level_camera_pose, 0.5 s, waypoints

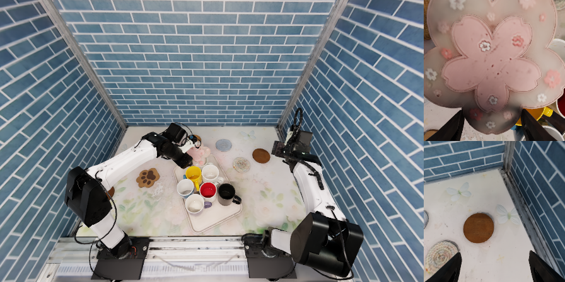R 354 581 438, 20 67 72, 96 0 -27, 74. L -125 639 406, 30 92 26, 71 -3 -70, 66. Camera 801, 1 77 64, 100 -1 0
R588645360520567572596500473074 L469660351530592526571497430066

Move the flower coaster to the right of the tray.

R588645360520566572596500473073 L513655330544587521544500410062
